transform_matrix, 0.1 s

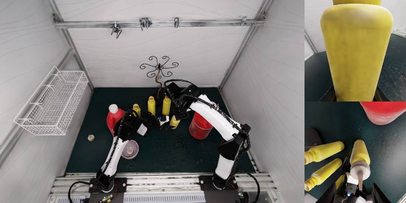R 308 -90 252, 34 -5 -94, -91 -26 -32, 55. L 346 -89 82, -3 -100 2, -96 2 -27, 49. Camera -134 61 880, 64 -1 -76, -2 -100 0
right matrix: 0.227 -0.912 0.343 0.308 -0.965 -0.258 -0.046 -0.090 0.131 -0.320 -0.938 0.252; gripper: 0.055
left matrix: -0.274 -0.961 -0.026 0.346 0.029 0.019 -0.999 -0.089 0.961 -0.274 0.023 0.082; gripper: 0.049

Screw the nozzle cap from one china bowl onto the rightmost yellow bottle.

right matrix: 0.401 -0.762 0.509 0.281 -0.866 -0.496 -0.061 -0.076 0.299 -0.416 -0.859 0.266; gripper: 0.056
left matrix: -0.250 -0.968 -0.003 0.349 0.024 -0.003 -1.000 -0.092 0.968 -0.250 0.024 0.101; gripper: 0.043
